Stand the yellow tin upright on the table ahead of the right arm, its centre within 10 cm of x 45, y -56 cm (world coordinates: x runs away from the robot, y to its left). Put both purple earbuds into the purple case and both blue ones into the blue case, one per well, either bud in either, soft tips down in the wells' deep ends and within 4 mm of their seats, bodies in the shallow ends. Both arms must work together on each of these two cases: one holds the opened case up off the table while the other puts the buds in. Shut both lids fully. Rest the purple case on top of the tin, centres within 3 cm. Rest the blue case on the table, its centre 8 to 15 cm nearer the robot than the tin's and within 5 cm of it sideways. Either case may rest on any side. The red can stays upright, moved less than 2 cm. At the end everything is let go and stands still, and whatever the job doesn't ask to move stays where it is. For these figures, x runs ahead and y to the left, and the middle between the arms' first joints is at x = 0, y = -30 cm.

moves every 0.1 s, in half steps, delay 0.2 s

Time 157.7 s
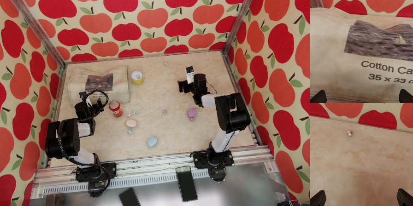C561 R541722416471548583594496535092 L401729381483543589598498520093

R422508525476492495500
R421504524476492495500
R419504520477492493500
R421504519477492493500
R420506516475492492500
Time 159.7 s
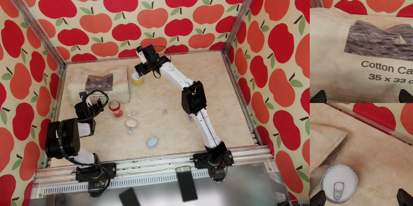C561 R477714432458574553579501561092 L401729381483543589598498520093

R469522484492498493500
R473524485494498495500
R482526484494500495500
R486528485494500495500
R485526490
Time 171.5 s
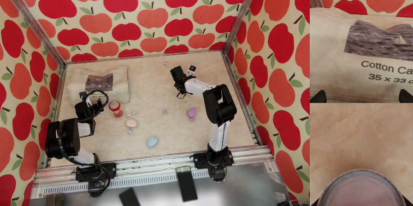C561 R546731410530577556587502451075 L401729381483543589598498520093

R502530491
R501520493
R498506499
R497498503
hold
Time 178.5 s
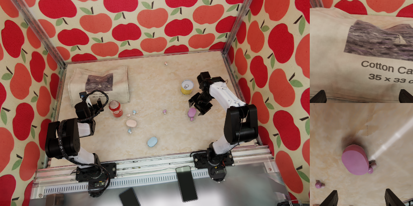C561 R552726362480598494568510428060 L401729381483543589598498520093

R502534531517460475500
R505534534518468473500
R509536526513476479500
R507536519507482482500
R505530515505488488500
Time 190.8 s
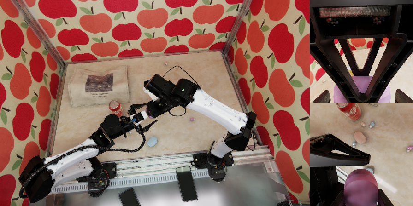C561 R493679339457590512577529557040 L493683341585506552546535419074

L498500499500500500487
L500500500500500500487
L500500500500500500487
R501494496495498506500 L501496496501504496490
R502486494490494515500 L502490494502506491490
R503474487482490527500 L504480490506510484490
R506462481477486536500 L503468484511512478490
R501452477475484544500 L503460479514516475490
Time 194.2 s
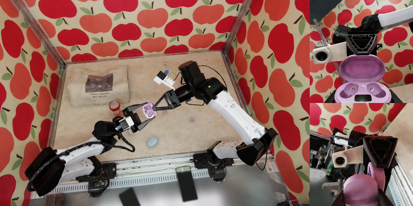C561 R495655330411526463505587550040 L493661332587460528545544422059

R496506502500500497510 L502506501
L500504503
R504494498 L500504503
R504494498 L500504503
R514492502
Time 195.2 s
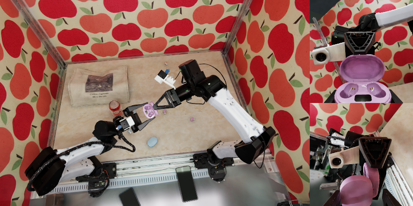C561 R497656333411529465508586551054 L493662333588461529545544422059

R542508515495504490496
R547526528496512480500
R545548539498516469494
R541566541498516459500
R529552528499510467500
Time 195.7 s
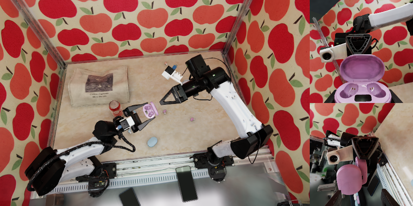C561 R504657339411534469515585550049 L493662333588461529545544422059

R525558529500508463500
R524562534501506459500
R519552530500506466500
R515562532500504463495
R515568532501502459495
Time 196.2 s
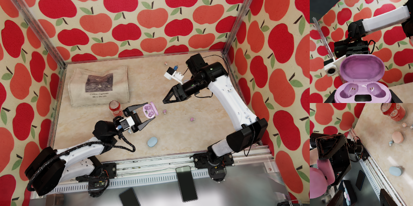C561 R508669346419553475537579549047 L493662333588461529545544422059

R512558526500500466500
R506564529500498463500
R505568528501496459500
R503556524502496464500
R505564525501496462494
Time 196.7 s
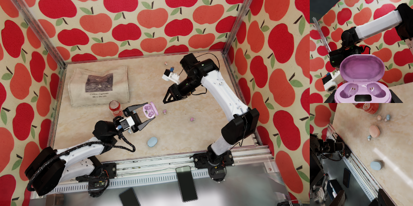C561 R509681353432570476554569549042 L493662333588461529545544422059

R505570528501496459494
R503558524502498464500
R503566527501498462500
R506570529503500460500
R505558528503500466500
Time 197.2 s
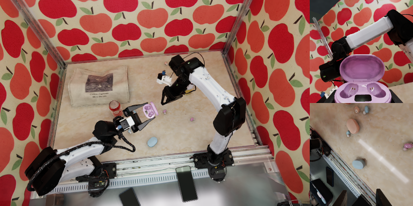C561 R508693357449582475564556553037 L493662333588461529545544422059

R507566532504500461500
R508570533505500457500
R506558529504500464500
R511566528504500461500
R514570530507500458500
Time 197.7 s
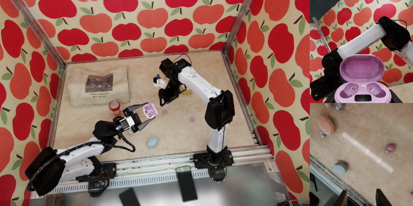C561 R508708363472593477574537557037 L493662333588461529545544422059

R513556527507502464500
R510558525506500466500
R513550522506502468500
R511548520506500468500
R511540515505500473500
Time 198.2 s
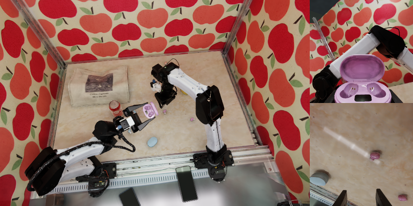C561 R508720368492598480578519560037 L493662333588461529545544422059

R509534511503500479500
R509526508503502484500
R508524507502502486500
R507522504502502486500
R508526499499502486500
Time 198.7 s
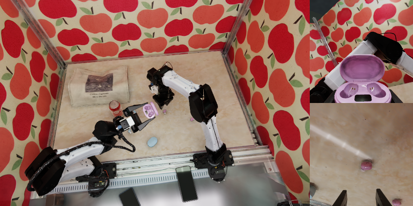C561 R509727370503599483579508561037 L493662333588461529545544422059

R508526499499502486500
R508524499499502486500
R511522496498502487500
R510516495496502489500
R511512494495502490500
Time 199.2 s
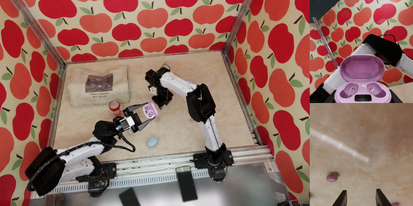C561 R508731371507599485578504562037 L493662333588461529545544422059

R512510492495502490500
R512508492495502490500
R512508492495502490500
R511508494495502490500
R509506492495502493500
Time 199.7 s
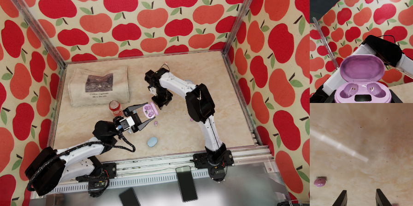C561 R508732372508599486578503562037 L493662333588461529545544422059

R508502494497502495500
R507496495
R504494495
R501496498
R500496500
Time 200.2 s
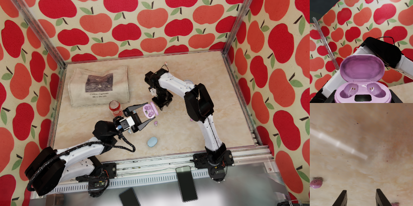C561 R509733371511598484579501561037 L493662333588461529545544422059

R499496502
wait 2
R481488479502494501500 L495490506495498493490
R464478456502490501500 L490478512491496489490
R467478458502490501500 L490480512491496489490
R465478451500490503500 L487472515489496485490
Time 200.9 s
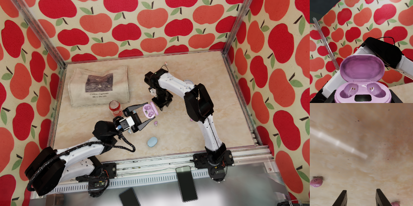C561 R509733369512598484578501562037 L493661333587461529546543422059

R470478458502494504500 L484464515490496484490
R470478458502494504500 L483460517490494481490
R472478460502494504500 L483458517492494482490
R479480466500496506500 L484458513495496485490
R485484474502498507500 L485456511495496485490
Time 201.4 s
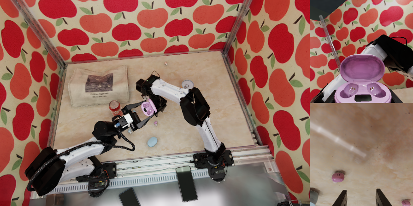C561 R501733360515598485573499569037 L491660335584458534549536421059

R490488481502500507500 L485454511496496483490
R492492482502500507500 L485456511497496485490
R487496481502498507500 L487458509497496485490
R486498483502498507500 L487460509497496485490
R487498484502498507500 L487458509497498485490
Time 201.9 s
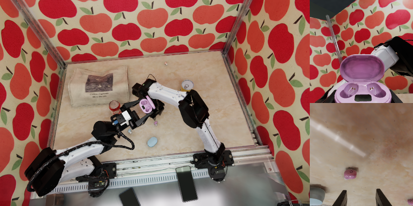C561 R499733356517598485571499571037 L490658336581455537553530421059

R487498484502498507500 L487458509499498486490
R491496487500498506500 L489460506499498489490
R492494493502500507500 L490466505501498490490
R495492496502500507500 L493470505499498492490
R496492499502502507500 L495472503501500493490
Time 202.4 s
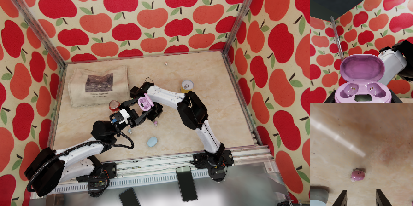C561 R497734353517597486569499573037 L489655338579453539555527421059

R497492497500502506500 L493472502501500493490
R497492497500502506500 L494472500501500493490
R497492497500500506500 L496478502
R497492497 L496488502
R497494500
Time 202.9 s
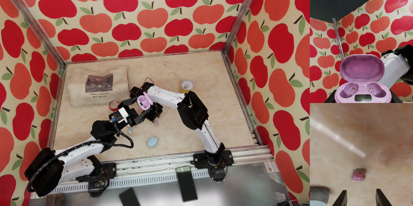C561 R497734353516598486569499572036 L488653338577451539556525421059

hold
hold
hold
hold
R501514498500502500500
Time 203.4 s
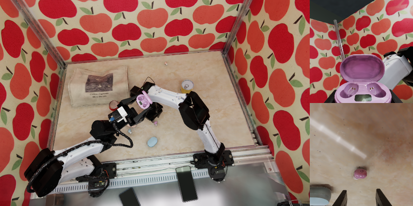C561 R496732353514598486569500572036 L488652338577450540557525421059

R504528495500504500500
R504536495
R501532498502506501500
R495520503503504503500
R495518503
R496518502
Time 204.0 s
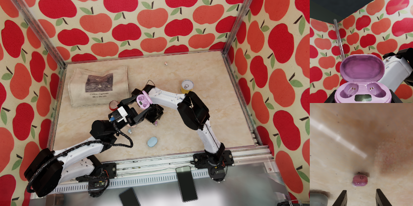C561 R498737351515598485570500572036 L488652338577450540557524421059

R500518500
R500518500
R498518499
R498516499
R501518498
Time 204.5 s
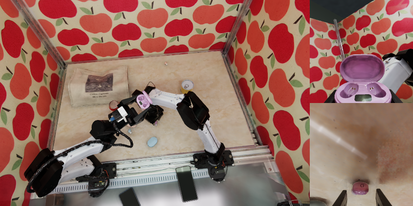C561 R497740352513598486570500571036 L488652338577450540557524421059

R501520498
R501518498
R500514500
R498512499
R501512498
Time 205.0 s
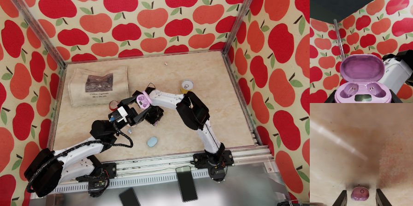C561 R497742352513598487570500571036 L488652338577450540557524421059

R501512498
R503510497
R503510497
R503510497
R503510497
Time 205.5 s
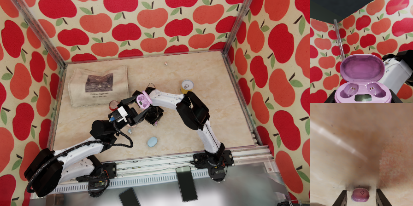C561 R497742352512598487571501571036 L488652338577450540557524421059

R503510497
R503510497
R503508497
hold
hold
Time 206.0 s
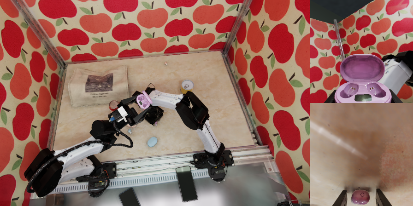C561 R497743351513598486571500571036 L488652338577450540557524421059

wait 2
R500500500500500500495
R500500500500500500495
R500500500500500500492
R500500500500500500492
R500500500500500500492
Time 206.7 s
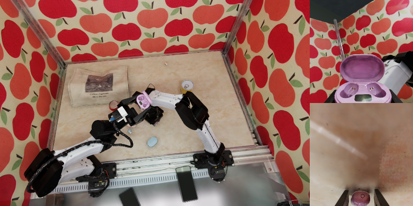C561 R497743351514598486571500571031 L488652338577450540557524421059

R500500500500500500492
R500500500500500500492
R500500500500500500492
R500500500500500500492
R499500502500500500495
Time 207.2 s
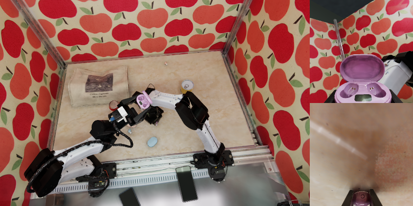C561 R498743351514598486571500571020 L488652338577450540557524421059

R499500502500500500495
R497478503500500500506 L496500505
R496456505502502501500 L491500508497498500490
R497432513513504509500 L475500520494494498490
R500416518524506518500 L464502530488490495490
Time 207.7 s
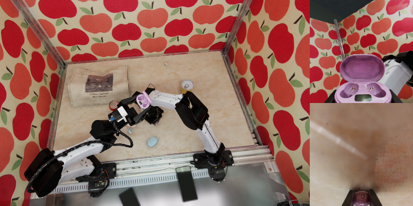C561 R497743351514598486571500571019 L487652339577450541557524422059

R504406522537508524500 L461508535485490495490
R506398526549508529500 L466516534483492496490
R501406533556508530500 L474522533481494497490
R500418534560508528500 L478526531480494499490
R496426536561508527500 L482530530480494499490
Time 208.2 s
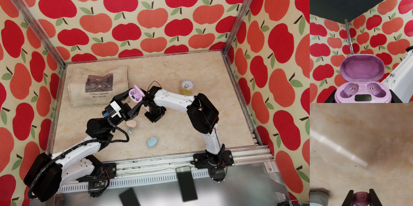C561 R499731352505600499573497568019 L480650344571449548565520426059

R494426537563510528500 L484530528480494499490
R489420538563510531500 L487532531480494499490
R487416539565510532500 L489536531482494500490
R484410537565512535500 L491538532480494501490
R481408534564512537500 L494542532479494503490
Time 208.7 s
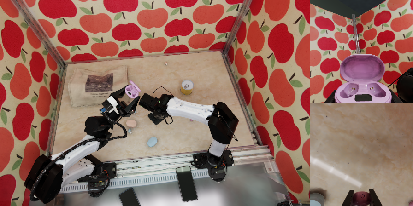C561 R501723353495597526575487565019 L476651349568451555568514428059

R481402531562514538500 L497546534479494503490
R479398530563514541500 L500546534479494503490
R479392524561516545500 L501550535478492504490
R480386520559516548500 L501548533478492504490
R481378516556518551500 L501548533478492504490
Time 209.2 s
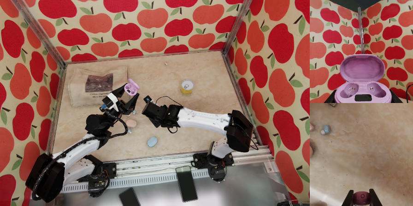C561 R499712353480580556579478558019 L474655354565456562572509431059

R484372513555518556500 L504550532479494506490
R488366508550520559500 L508554533479494506490
R492362503547520562500 L509554532481494507490
R493356499542520565500 L512554529481496507490
R498354496536520565500 L516554524482498508490
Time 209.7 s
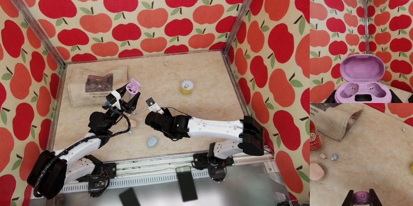C561 R496700351468559574584481551019 L474661359564464568574505433059

R503378500527518555500 L514542517486500507490
R502378504521516550500 L524546512489502509490
R496376505515514544500 L533548508490506512490
R490366502512512545500 L541554504491510513490
R495378503509510542500 L534538500495508512490
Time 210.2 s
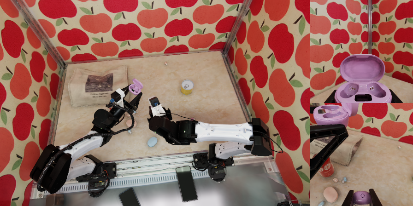C561 R493683348459535584589496545019 L476671363564475573576502435059

R494410513502508525500 L540528490502514510490
R493442520498504509500 L547518480508520509490
R490450523495502503500 L552516474508524509490
R492460522494500500500 L550508472509524508490
R497468516 L537496476510518504490
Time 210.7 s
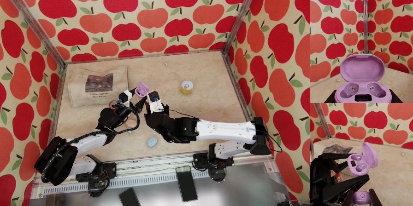C561 R489671349457530585590505544019 L482680364569484571572503431059

R500474513 L532492478511516502490
R501474511499500507500 L530488478511516502490
R502470513499502507500 L531488476511516502490
R501470514499502507500 L531488476511516502490
R501466514501502508500 L531490479510516501490
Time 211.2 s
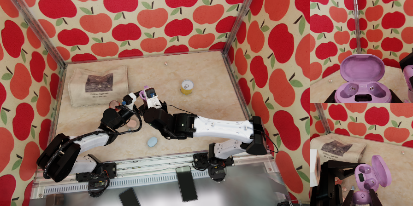C561 R488671350457536583589502545019 L486681361575485565566506425059

R503466515502502510500 L531492479510516501490
R502466513502502510500 L527492481510514501490
R502462513504502511500 L520490483508512499490
R502462510504502511500 L517488486508508499490
R502460510504504511500 L515488489508508499490
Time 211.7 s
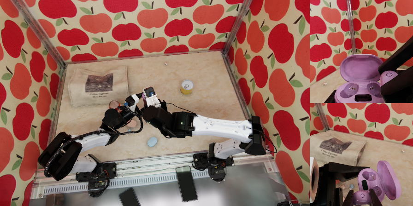C561 R488673351458538582589501546019 L490682359578485560562509422059

R502460510504504511500 L515488489507506498490
R502460510505504512500 L513490491507506498490
R503464508504504511500 L509492492506506500490
R503474505503502508500 L507494495
R503476505503502508500 L503496497
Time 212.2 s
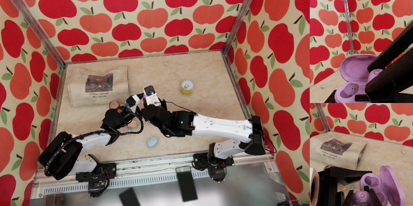C561 R487671352457538582589502545019 L491681358580483558560510421059

R503482503503502505500
R504486501
R504488501
R504490501
R503494500
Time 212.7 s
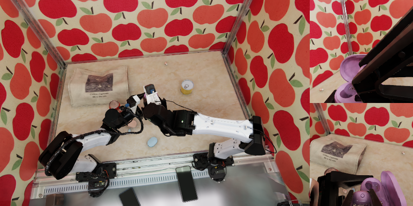C561 R487669353457536583589504545019 L492680357581482557559511420059

hold
hold
hold
hold
R502508507
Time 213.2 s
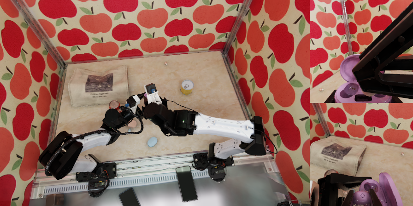C561 R488668353457535583590504544019 L492680357581482557559511420059

R504512514499500502500
R504518520
R504526520497500503500
R500536516
R497538513496496499500
R495536512496494499500
R495534512497494497500
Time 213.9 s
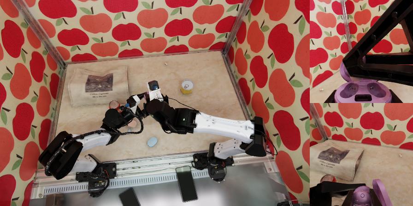C561 R490668357459532585591507541019 L492680357581482557559511420059

R495532506495494496500
R493530505495494496500
R492532503495494496500
R493536505495494496500
R493542505495494496500
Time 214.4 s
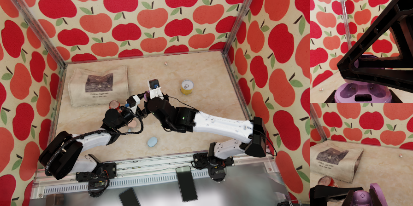C561 R490669360459532585591508541019 L492680357581482557559511420059

R492540501495494493500
R493534499495494496500
R491530498495494496500
R493532496494494495500
R494532498495494493500
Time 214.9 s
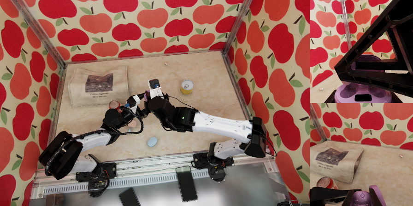C561 R490670361458531585591508541019 L492680357581483557559511420059

R494532498495494493500
R494528498495496493500
R496518499
R496512499
R497510500
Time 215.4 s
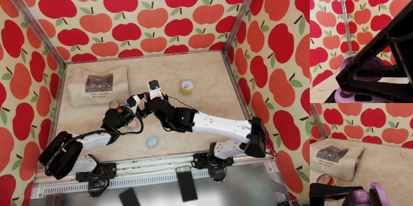C561 R489672360457533584590508543019 L492680357581483557559511420059

R499510502
R500508500
R503504500
R503504500
hold
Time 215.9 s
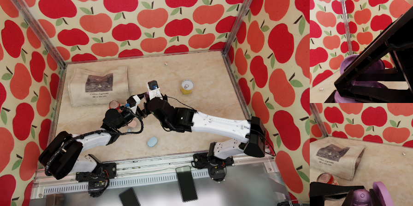C561 R489674360457534584590507543019 L492680357581483557559511420059

hold
hold
hold
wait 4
R500498500502500501514
R500498500502500501506
